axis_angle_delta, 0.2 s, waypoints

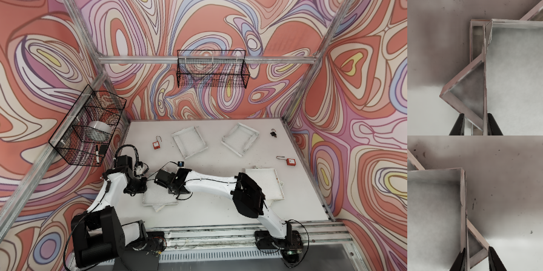R 225 144 61, 37 10 -92, 3 -100 -9, 24. L 214 329 60, 18 -11 -98, 5 -99 12, 24. Camera -118 37 871, 64 -1 -77, -1 -100 1

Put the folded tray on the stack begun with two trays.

right position: -0.2 1.0 0.4; rotation: 0.94 0.34 -0.02 3.0; gripper: 2.4
left position: 0.3 -0.5 0.2; rotation: -0.86 -0.44 -0.25 2.1
